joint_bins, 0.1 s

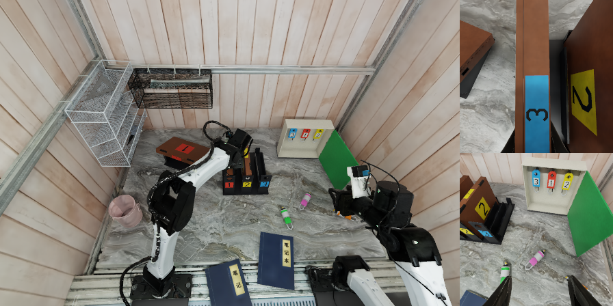R joints 2 33 49 -50 -4 -4, 218 -288 267, 82 10 -56, 13 -99 0, 59. L joints -34 118 100 -46 -17 -31, 438 62 130, 51 1 -86, 0 -100 -1, 23. Camera -106 90 878, 62 -3 -78, -4 -100 1

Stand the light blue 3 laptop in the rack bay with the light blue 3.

128 128 128 128 128 128 164 128 130 139 118 128 128 0
